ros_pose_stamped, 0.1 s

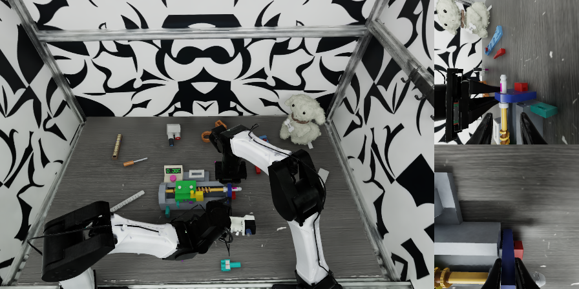R 350 -95 68, -1 1 -100, 2 -100 -1, 14. L 249 -87 103, 77 -45 -45, -50 1 -87, 28. Camera -130 -47 861, 64 -1 -77, -1 -100 0
right_pose: {position: {x: 0.3498, y: -0.0949, z: 0.0679}, orientation: {x: -1.000, y: -0.008, z: 0.004, w: 0.007}}
right_gripper: {position: 0.0137}
left_pose: {position: {x: 0.2487, y: -0.0866, z: 0.1034}, orientation: {x: -0.512, y: 0.680, z: -0.483, w: 0.205}}
left_gripper: {position: 0.0278}

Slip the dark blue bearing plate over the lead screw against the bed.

right_pose: {position: {x: 0.3487, y: -0.0999, z: 0.0679}, orientation: {x: -1.000, y: -0.008, z: 0.001, w: 0.009}}
right_gripper: {position: 0.0000}
left_pose: {position: {x: 0.2486, y: -0.0866, z: 0.1035}, orientation: {x: -0.513, y: 0.680, z: -0.483, w: 0.205}}
left_gripper: {position: 0.0280}
